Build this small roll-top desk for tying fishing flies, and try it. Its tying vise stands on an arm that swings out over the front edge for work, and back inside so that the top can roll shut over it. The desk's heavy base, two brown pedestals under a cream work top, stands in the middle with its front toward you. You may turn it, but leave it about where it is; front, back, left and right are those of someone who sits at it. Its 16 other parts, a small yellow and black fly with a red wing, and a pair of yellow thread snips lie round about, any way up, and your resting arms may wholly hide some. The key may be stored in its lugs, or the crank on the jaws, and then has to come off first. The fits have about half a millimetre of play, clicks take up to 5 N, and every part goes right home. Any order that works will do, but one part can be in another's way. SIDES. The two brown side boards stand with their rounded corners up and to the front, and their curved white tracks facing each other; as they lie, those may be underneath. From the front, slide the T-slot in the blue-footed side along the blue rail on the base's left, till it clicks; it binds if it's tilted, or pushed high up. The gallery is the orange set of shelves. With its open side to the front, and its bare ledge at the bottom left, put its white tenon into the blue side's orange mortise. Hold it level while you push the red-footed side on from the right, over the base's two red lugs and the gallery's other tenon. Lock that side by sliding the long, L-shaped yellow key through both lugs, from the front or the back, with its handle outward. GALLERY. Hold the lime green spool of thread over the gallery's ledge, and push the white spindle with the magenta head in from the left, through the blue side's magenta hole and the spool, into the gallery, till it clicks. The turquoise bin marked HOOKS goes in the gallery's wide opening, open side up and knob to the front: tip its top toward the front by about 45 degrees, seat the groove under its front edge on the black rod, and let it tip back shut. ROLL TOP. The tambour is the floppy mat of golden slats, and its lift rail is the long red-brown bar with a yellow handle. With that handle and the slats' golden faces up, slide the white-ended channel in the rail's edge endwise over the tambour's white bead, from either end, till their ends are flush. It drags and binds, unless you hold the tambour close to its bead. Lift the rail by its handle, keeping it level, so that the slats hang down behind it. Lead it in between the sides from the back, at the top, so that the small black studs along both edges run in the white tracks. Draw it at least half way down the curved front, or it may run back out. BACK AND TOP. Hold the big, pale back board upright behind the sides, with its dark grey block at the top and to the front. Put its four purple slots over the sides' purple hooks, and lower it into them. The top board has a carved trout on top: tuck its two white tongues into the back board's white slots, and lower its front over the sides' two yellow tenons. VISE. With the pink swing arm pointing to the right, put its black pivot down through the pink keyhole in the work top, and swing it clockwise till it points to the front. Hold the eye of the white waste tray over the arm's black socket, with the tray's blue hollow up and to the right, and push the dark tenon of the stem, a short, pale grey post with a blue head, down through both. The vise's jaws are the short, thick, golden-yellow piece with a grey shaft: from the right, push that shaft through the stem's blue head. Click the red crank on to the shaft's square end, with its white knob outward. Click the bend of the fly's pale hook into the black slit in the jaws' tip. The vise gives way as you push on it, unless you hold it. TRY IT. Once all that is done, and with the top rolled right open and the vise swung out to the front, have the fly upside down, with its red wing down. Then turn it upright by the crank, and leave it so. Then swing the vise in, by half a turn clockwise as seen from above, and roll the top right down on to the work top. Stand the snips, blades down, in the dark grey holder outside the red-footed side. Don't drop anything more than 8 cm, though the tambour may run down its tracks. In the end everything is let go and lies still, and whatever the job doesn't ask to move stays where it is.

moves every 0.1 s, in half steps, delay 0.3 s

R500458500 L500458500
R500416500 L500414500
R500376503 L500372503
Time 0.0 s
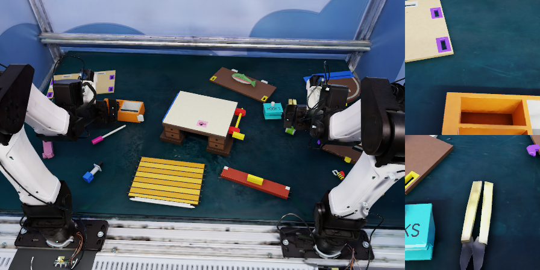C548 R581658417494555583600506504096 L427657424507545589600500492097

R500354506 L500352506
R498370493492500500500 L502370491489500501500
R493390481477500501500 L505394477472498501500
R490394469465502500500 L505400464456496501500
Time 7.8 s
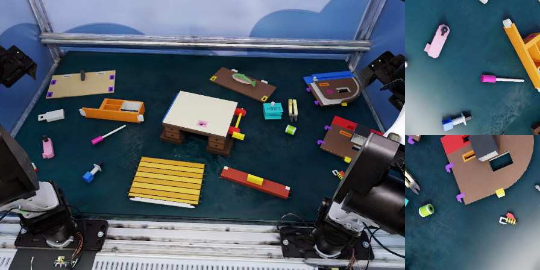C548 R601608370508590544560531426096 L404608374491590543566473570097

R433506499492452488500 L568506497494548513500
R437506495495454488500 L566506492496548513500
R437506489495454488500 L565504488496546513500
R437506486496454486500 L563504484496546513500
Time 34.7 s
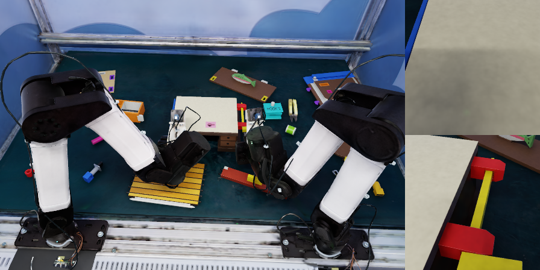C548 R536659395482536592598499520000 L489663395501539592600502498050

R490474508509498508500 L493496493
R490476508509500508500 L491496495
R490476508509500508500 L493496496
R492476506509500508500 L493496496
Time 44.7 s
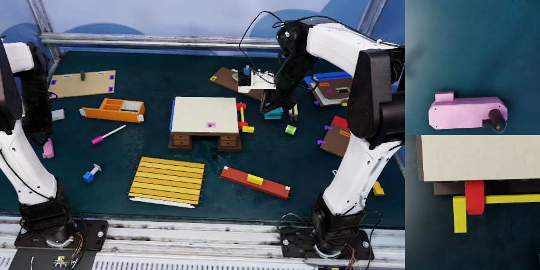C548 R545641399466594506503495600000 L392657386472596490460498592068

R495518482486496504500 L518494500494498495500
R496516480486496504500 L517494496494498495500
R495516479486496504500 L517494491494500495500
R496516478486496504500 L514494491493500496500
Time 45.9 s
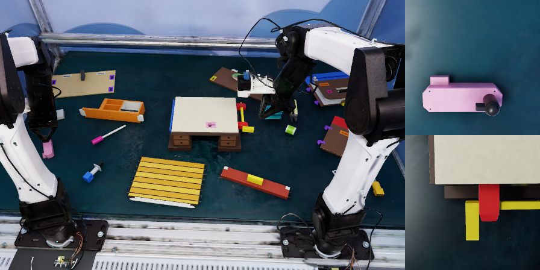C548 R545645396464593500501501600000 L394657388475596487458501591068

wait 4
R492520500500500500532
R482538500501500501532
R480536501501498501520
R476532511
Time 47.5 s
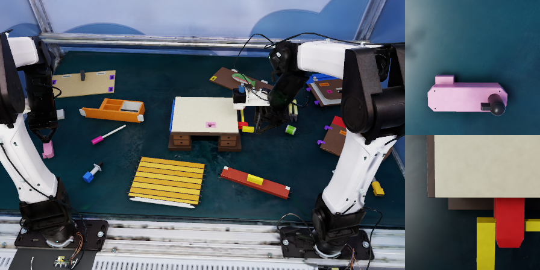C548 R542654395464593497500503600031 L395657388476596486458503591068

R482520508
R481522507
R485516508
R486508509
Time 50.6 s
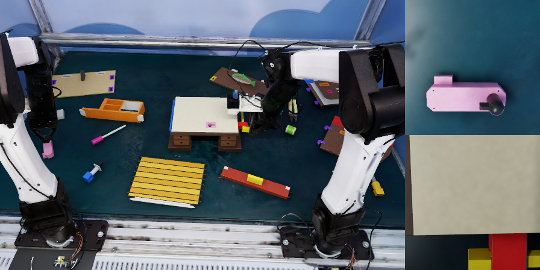C548 R539659395465594502503499600010 L395657388476596486458502591068

R504502433494490486490
R504502430492488488490
R503502428492486488490
R505502426492486488490
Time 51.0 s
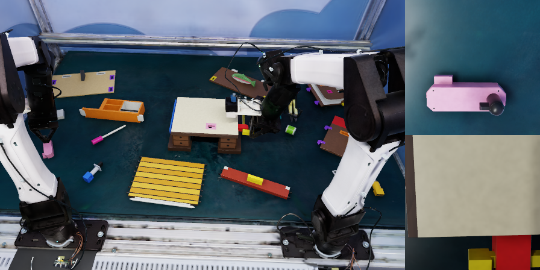C548 R539658392469595505508498600010 L395657388476596486458502591068

R503502425491486489490
R505502423488486492490
R505502423490486493490
R504502436493490496490
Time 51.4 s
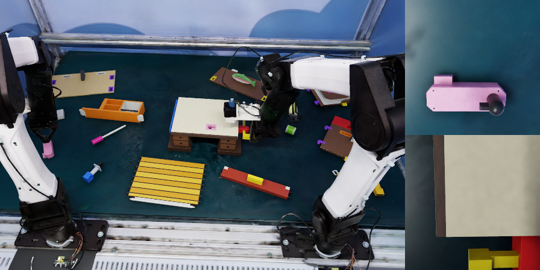C548 R539658388472596506508497600010 L395657388476596486458502591068

R503500443494494497490
R502500448493494499490
R503500449493496499490
R502500450494496500490
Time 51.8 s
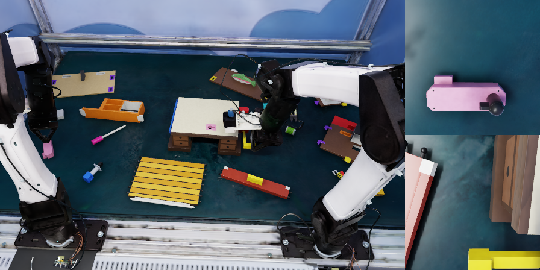C548 R539659380474596502503498600010 L395657388476596486458502591068

R500500449494496500490
R502500453494498500490
R501498457494498500490
R501498460
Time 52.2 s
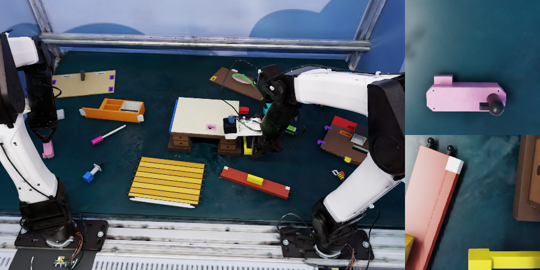C548 R539659375474597502502499600010 L395657388476596486458502591068

R501498463
R501498463
R501498469
R502498474
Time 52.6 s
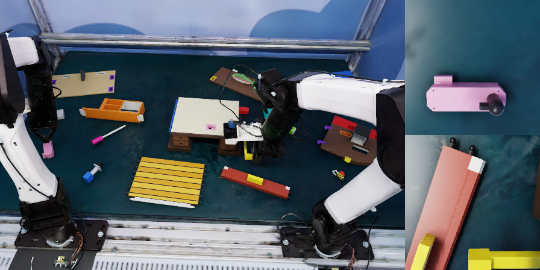C548 R539659371474597501502499600010 L395657388476596486458502591068

R502498480
R502498483
R502498483
R502498483
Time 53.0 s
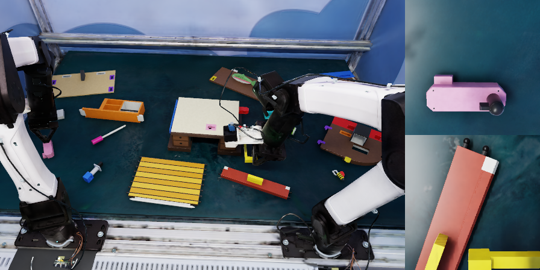C548 R539659369474597501502500600010 L395657388476596486458502591068

R502500489
R501500496
hold
hold
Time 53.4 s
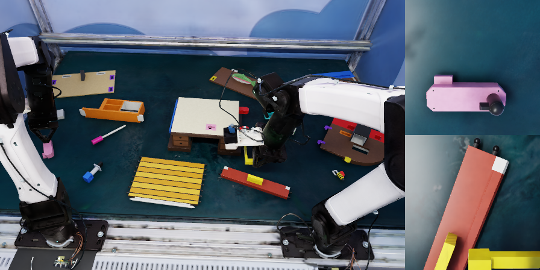C548 R539659367474597499501501600010 L395657388476596486458502591068

hold
R511472512499514499490
R519446520499526499490
R528456531499540499490
R538478545501554499490
R551500560507564495490
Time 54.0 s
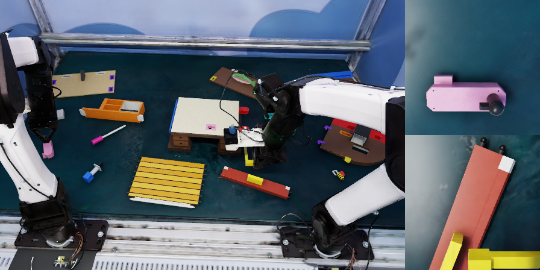C548 R539657366474596497503504600010 L395657388476596486458502591068

R566512573509576490491
R551530563510564492491
R539542549507552495491
R526530540508534497491
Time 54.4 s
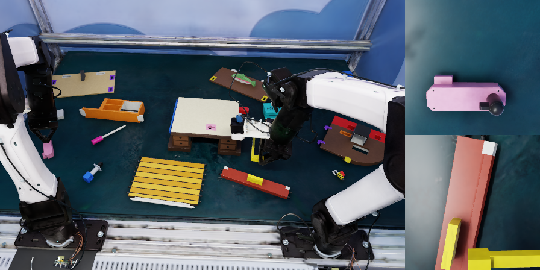C548 R544656368472596498523509597010 L395657388476596486458502591068

R516528539511524497491
R510526536511516497491
R509532532511512497491
R510532531508510497491
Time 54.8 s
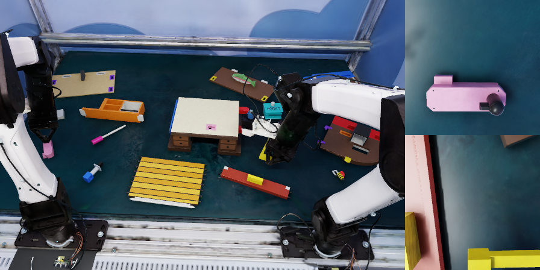C548 R549661372474596503545509589010 L395657388476596486458502591068

R510528531511508497491
R507524531511506497491
R507520528511506497491
R507520528510506498491
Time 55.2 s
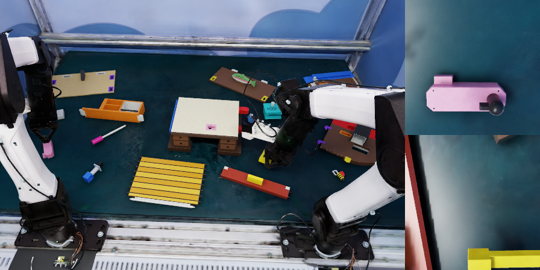C548 R550666372474596504548509587010 L395657388476596486458502591068

R507520528508506497491
R507520528508504497491
R507516525508504497491
R507510525508504497491
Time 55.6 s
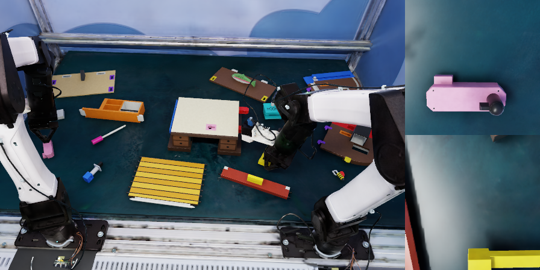C548 R550669373474596505548508587010 L395657388476596486458502591068

R508504524508504497491
R508504524508504497491
R508502524508504497491
R507502522508504497491
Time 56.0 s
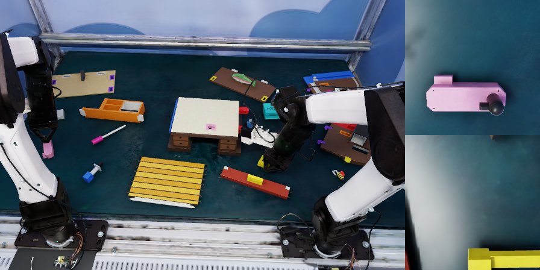C548 R550671373474596505548508587010 L395657388476596486458502591068

R508502518507504495491
R505502512506502497491
R503502508
hold
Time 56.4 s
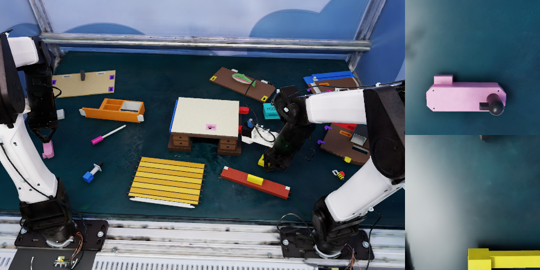C548 R550671374475597507549507587010 L395657388476596486458502591068

hold
hold
hold
hold
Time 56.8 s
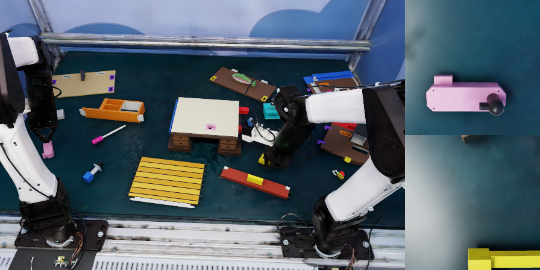C548 R551671376476597509550504587010 L395657388476596486458502591068

hold
R500500497499500501516
R500500497499500501516
R500498497499500501513
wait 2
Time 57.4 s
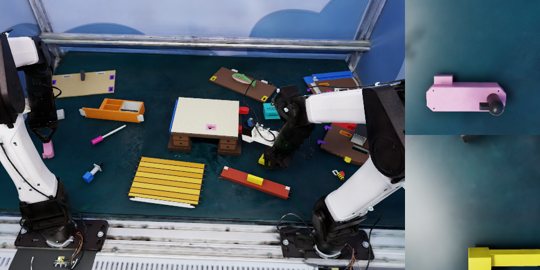C548 R551672376476597509550504586018 L395657388476596486458502591068

hold
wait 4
R501484499 L500500500500500500521
R504474498 L500500500500500500521
R507466498 L500500500500500500511
